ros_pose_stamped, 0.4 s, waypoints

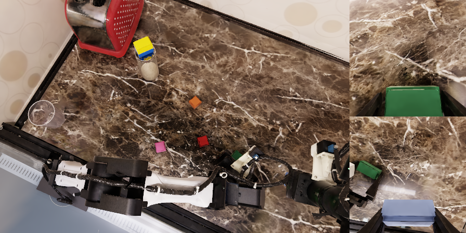R 249 -303 158, 24 5 -97, 19 -98 0, 63. L 256 -173 16, 66 -22 -72, -34 -94 -3, 78. Camera 130 -3 771, 23 11 -97, 41 -91 -1
right_pose: {position: {x: 0.2490, y: -0.3029, z: 0.1576}, orientation: {x: -0.988, y: -0.095, z: -0.124, w: 0.012}}
right_gripper: {position: 0.0627}
left_pose: {position: {x: 0.2557, y: -0.1731, z: 0.0162}, orientation: {x: 0.912, y: -0.165, z: 0.371, w: 0.053}}
left_gripper: {position: 0.0784}

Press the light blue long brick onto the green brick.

right_pose: {position: {x: 0.2493, y: -0.3029, z: 0.1577}, orientation: {x: -0.988, y: -0.095, z: -0.124, w: 0.012}}
right_gripper: {position: 0.0219}
left_pose: {position: {x: 0.2606, y: -0.1857, z: 0.0584}, orientation: {x: 0.886, y: -0.143, z: 0.432, w: 0.091}}
left_gripper: {position: 0.0787}
